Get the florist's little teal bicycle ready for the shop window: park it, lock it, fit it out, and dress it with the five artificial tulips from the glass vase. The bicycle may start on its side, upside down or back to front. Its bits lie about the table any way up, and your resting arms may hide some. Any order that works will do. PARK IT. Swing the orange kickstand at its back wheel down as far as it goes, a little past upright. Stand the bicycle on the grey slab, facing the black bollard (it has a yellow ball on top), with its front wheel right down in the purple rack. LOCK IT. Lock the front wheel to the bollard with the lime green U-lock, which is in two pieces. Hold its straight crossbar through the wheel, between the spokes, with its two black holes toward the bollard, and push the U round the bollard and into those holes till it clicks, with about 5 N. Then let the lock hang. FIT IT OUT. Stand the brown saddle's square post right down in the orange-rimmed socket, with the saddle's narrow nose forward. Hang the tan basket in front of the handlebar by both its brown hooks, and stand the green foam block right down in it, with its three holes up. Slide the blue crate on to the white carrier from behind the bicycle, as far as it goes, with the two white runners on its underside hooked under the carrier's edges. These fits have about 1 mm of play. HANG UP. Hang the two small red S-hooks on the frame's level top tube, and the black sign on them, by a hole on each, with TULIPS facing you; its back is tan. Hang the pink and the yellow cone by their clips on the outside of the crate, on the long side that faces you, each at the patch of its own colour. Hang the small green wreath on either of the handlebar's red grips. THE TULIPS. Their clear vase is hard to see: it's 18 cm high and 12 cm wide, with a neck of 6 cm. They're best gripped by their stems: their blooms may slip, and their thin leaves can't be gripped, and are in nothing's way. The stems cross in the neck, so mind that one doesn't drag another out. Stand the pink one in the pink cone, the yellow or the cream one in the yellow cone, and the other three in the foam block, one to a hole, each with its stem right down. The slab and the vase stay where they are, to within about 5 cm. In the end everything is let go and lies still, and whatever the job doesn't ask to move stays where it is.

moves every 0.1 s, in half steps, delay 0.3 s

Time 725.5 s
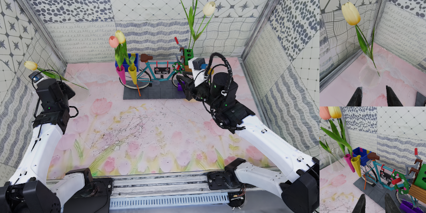C559 R523632365438517576578508562022 L396651367452537580578475558030

R576506456470506494500 L456488542510462493500
R572500454472504495500 L460490540510462493500
R544504462478500497500 L471486529510472497500
R515508473484494497500 L469492528508470494500
R495510482488492495500 L466496530506468494500
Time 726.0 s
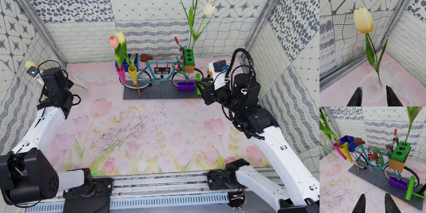C559 R541634359446531578584515552022 L388652376438537569563470572030

R493506488494492496500 L464498538504466494500
R492498494498494496500 L473504523502474496500
R494492496 L477508513498478496500
R496492498 L479506511498480496500
R496494498 L479502515498480496500
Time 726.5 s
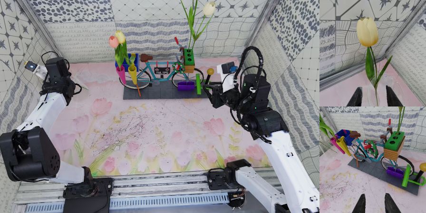C559 R546636355447538576585519549022 L383652384429537560549464580030

L479506513498480496500
L482510509496482498500
L482510509496482498500
L482508509496484498500
L484508507496484498500
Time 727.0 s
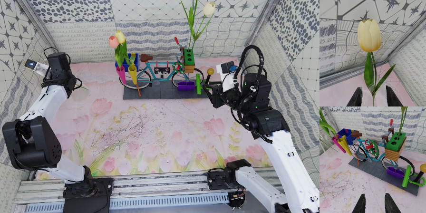C559 R545635355447538575584517551022 L380653388425538554540462583030

L488506501496488500500
L492506500494492500500
L492506498494494502500
L494504498494494502500
L494504500494494502500
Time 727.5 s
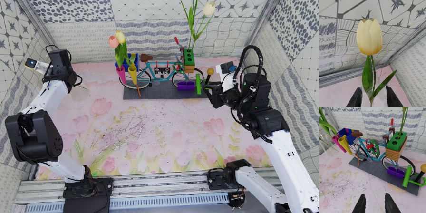C559 R545635355446539575584517551022 L378654390423539549534460585030

L494504500496494502500
L494504498496496502500
L496502496
L498500498
hold
